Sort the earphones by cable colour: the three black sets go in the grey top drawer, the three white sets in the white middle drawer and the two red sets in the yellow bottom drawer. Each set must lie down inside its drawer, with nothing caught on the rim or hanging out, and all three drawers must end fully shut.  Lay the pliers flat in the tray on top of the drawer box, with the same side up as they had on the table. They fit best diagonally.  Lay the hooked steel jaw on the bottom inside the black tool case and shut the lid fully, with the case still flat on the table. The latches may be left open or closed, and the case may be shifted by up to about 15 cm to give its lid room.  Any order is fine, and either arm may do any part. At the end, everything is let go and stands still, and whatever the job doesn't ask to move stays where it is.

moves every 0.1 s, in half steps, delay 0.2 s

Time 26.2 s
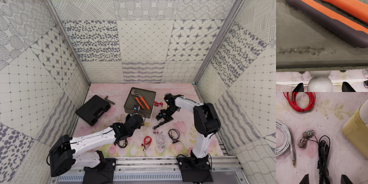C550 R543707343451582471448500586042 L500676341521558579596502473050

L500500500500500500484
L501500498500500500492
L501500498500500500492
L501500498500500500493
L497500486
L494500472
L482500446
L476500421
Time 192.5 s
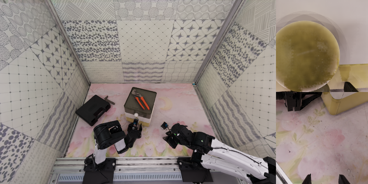C550 R547689314456581539567501574036 L501710342527537589595503470055

L503490502
L502492501
L502494501
hold
hold
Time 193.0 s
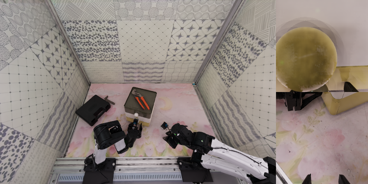C550 R547689314456581539567501574036 L502709342527535590595501470055

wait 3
L497502498
L493500496
L493500493
L490502489
L482506460
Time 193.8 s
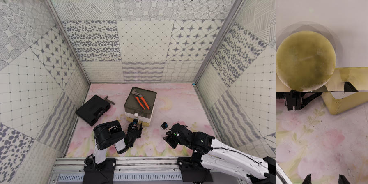C550 R547689314456581539567501574036 L502709343528534590596500470055

L471508434
L463510413494498506500
L443506433493490515500
L422506458490482527500
L400518486484476544493
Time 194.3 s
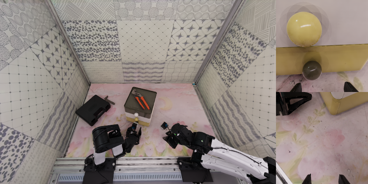C550 R547689314456581539567501574036 L501706331533533589594499466055

L386532497480474558493
L378548499474476571492
L375556499471476576500
L379548497470480578494
L382540496471480576500
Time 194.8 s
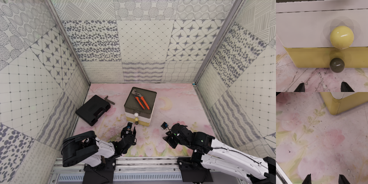C550 R547689314456581539567501574036 L487702333514541590597512479045

L381534493471482576494
L381530493472482574495
L381524493472482574493
L386516494471484572495
L388510493472484570494
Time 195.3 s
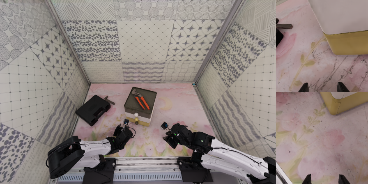C550 R547689314456581539567501574036 L470703336488552585591541488036

L390504494473484568500
L391502493473484568494
L393498494474484567495
L396498493473484566493
L396496493473484566495
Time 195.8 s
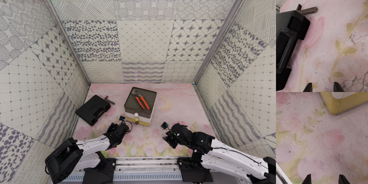C550 R547689314456581539567501574036 L453703338461553576575566493027

L399494495471484565494
L402490497474484564500
L433490498479490548500
L440488498482492543495
L444490495483492541495
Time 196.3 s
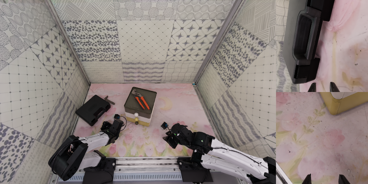C550 R547689314456581539567501574036 L436702340438545564552585490019

L438492494482488540500
L452500486484492533500
L460502484484492530500
L463502484486492526500
L463504484484492525500
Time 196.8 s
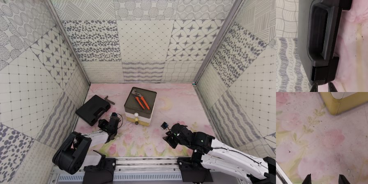C550 R547689314456581539567501574036 L429700343429537560539591489015

L464504482485492524500
L467506481484492521500
L469506482484492521500
L469508482484492521500
L472508480485494519500
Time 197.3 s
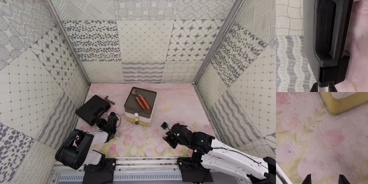C550 R547689314456581539567501574036 L425699344424532557531594488015

L480510480486494515500
L487508480488496511500
L488510481489496510500
L490512479487496509500
L488514478487494509500
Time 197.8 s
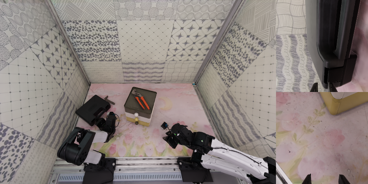C550 R547689314456581539567501574036 L423699344422529556526596487015

L490514479489496507500
L492512483490496505500
L494508487493498503500
L497504493
hold
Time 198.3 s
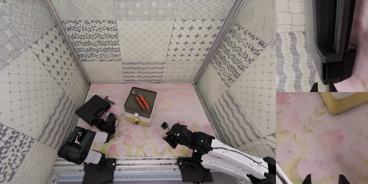C550 R547689314456581539567501574036 L421700342420529553523596483015

hold
hold
hold
L493502507
L485506512
L484508518501504498500
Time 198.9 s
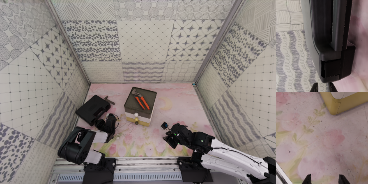C550 R547689314456581539567501574036 L421700341420529552523596482015

L489506524502508497500
L500498526505510496500
L503498528507510497500
L503500525505510496500
L497504524504508498500
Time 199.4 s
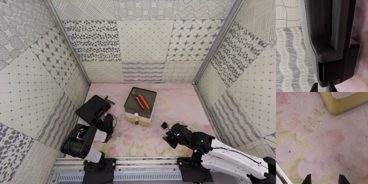C550 R547689314456581539567501574036 L417702342419529550523596482015

L498502522504508498500
L503500521504508498500
L509496520505508496500
L508494517507508497500
L508496517505508496500
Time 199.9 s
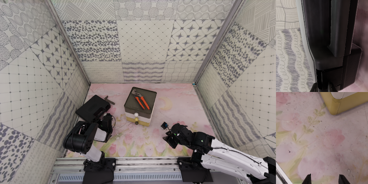C550 R547689314456581539567501574036 L415703343419529550523595481015

L508496517504508498500
L506496513504506498500
L504496509
L503498507
hold
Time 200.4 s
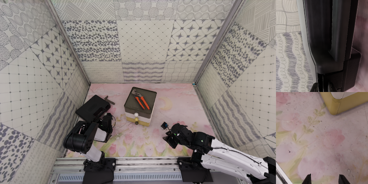C550 R547689314456581539567501574036 L416703345421530553523595481015

hold
L500506500
L500516500
L502526497493502500500
L506532494487506499500
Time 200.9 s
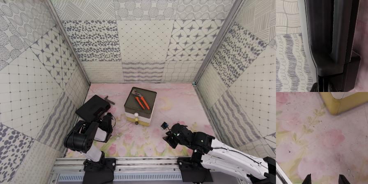C550 R547689314456581539567501574036 L416704345421529554523596482015

L507528493485506498500
L506528490485506498500
L506528490485506498500
L506528490485506498500
L510528488485506498500
L517528485485506498500
L521528482485506498500
L521530478483506497500
L522526476485506498500
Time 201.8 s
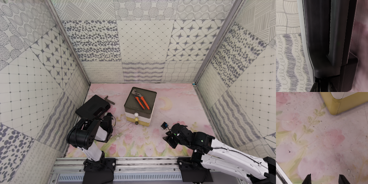C550 R547689314456581539567501574036 L417705346421529554524596483015

L519524474487504499500
L519522474488502500500
L515508481
L513488480506492502500
L511472476514486504500
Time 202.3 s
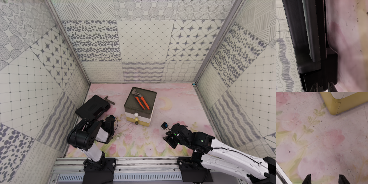C550 R547689314456581539567501574036 L421709343425535556524594474015

L503468481516484505500
L495476485513486506500
L490482489508488505500
L493484493506490506500
L494486494506492506500
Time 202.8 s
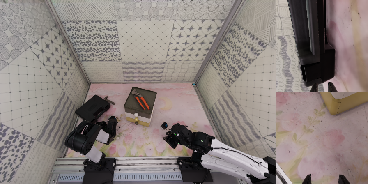C550 R547689314456581539567501574036 L423707341423532556525595479015

L494486494504492505500
L497486498505494503500
L498490499
L501492503
L502496501
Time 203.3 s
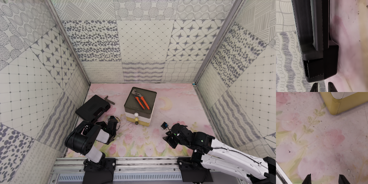C550 R547689314456581539567501574036 L423706340421530553523595482015

hold
hold
hold
hold
L497486505
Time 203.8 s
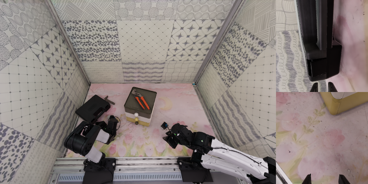C550 R547689314456581539567501574036 L423705340420529553523596482015

L492470509
L482472517
L476488520494504501500
L477508518489506502500
L484510521493508500500
L493510519496508500500
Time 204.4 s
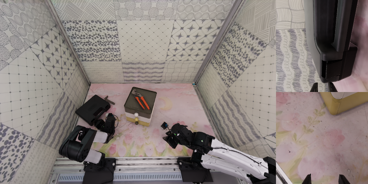C550 R547689314456581539567501574036 L419700342419528552523596485015

L494510517498508499500
L492512516498508499500
L489514517498506499500
L490514515498506499500
L495510511498508499500
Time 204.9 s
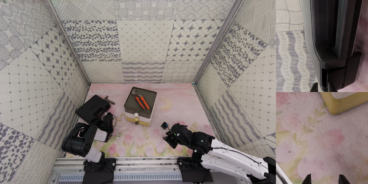C550 R547689314456581539567501574036 L417702344419528552523596483015

L499506509499508497500
L500504507501506498500
L501504506501506498500
L501504506
L501506503
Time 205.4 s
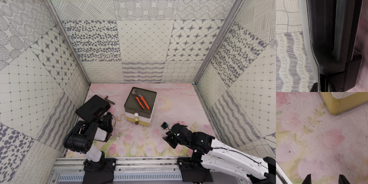C550 R547689314456581539567501574036 L416702345420529553523596483015

L499506502
L500506500
L500504500
hold
L499510497
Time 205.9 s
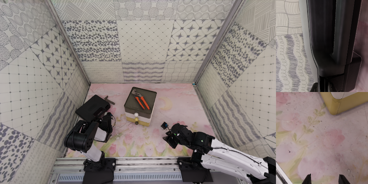C550 R547689314456581539567501574036 L416703346421529555523596483015

L499518497
L503528495491502499500
L508532495487506499500
L509530494483506497500
L507530493483506497500
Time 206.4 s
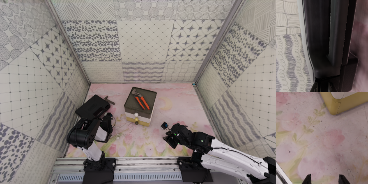C550 R547689314456581539567501574036 L416704346421528554523596483015

L507530493483506497500
L507530493483506497500
L512530489483506497500
L517530487483508497500
L522530483483508497500
L523530479483506497500
L527532477483506497500
L522526476485504498500
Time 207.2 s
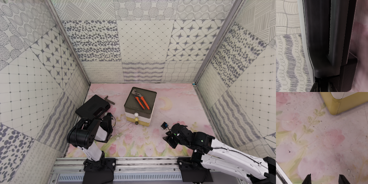C550 R547689314456581539567501574036 L417705346422529555523596482015

L519522477488502500500
L516510479
L514492478504494500500
L512478474512488503500
L505476477512486503500
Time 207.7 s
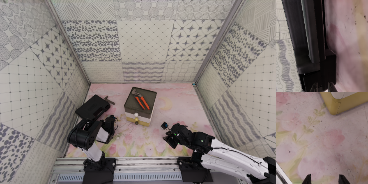C550 R547689314456581539567501574036 L422708343425534557524594475015

L498486480507488504500
L494492484502490504500
L496494488501492506500
L496494491502494504500
L498494492502494504500
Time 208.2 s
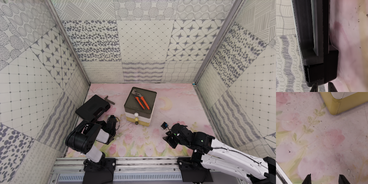C550 R547689314456581539567501574036 L423706342423531556524595481015

L499494494
L498496496
L500494500
L501496503
L502496504
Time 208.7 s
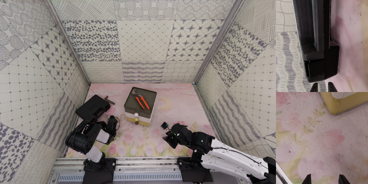C550 R547689314456581539567501574036 L422706340421529554523596481015

L502498504
L502498504
hold
hold
hold
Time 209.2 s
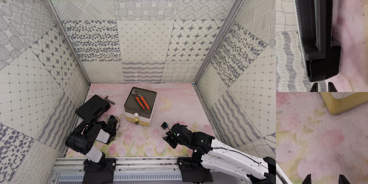C550 R547689314456581539567501574036 L422705341421529554523596482015

hold
L512498522490502486506
L523494543481502474506
L532494558474502462514
L529512547464502460511
L522538528450504459516
L520548520446504459511
L515550502455504469506
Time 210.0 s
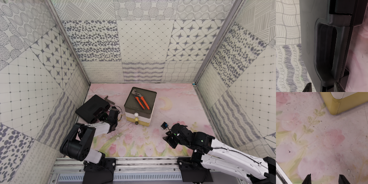C550 R547689314456581539567501574036 L428697356428546553541589479035

L504556500464504475500
L493560496468504480500
L487556509474502481500
L491542518480504483500
L498532515484506488500
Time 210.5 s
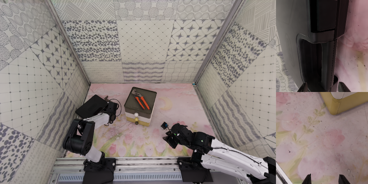C550 R547689314456581539567501574036 L428703359436564542554576465040

L498530511486506491500
L497532505489506495500
L492534505489506495500
L492530505492506497500
L492528509495504497500
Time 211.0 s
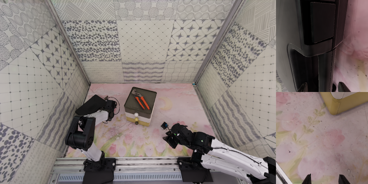C550 R547689314456581539567501574036 L426706362440569540557572461040

L495528508495504497500
L495526504495504497500
L496522502495504497500
L499518502495504497500
L500520500495504497500
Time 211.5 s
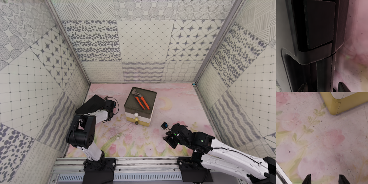C550 R547689314456581539567501574036 L425707363440569540557572461040

L500520500495504497500
L500520500495504497500
L499518497494504498469
L499514497496502500469
L500508496497502501484
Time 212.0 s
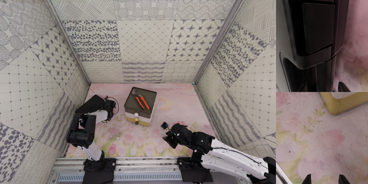C550 R547689314456581539567501574036 L425708363441570540557571459026

L500508496498502499486
L500508496498500499486
L500508496498500499486
L500508496
L500508496
L500508496
L500508496
L500508496
L500508496
L499508497
L500508496
L500508496
L500508496
L500508496
L500508496
L500508496
L502504489497504501490
L503500481
L505500458497510501490
L507502436496512500490
L508502413496514500490
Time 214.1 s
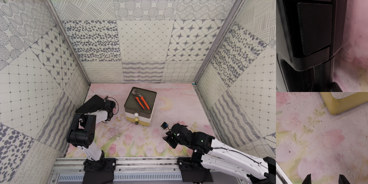C550 R547689314456581539567501574036 L425708363442570542556571458025

L507502403494516501490
L506502400493516503490
L505502406493516503490
L504502429495510504490
L502504440494508506490
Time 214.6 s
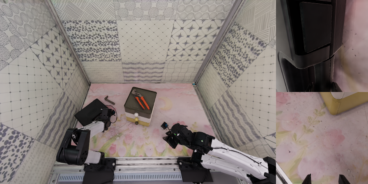C550 R547689314456581539567501574036 L427708346449571548553571453024

L501504446494508506490
L499504445494506506490
L497504448494504506490
L496504457492502505490
L496504462492502505490
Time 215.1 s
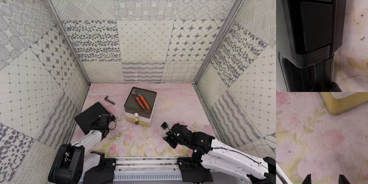C550 R547689314456581539567501574036 L428708338452571552549571450024

L496504462494502506490
L496504462494502506490
L494504465494502506490
L494504468494500506490
L493504470494500506490
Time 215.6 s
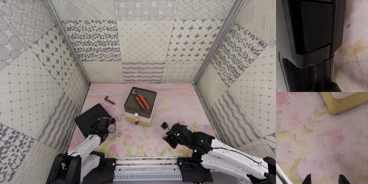C550 R547689314456581539567501574036 L428708334454571553548571448024

L493504474494498506490
L492504479494498506490
L493504481494498506490
L493504481494498506490
L493504481494498506490
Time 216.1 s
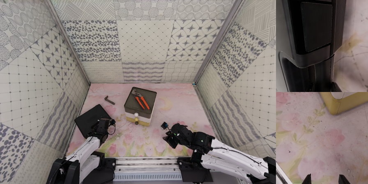C550 R547689314456581539567501574036 L428708333454571554547571447023

L492504483494496506490
L492504486495496504490
L491504487497496505490
L491504487497498505490
L492504490497498505490
